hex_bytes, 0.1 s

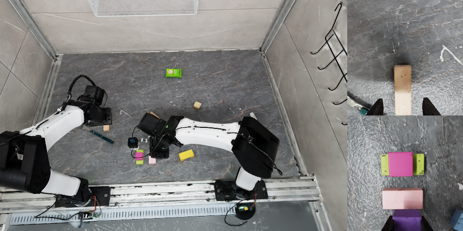R -69 802 260, -32 95 -1, -4 0 100, 28. L -297 809 406, -4 95 32, 99 0 12, 44. Camera 862, 1 88 47, 100 -1 0

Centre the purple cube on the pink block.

8507DF81B800800800CE3800800800800800800883
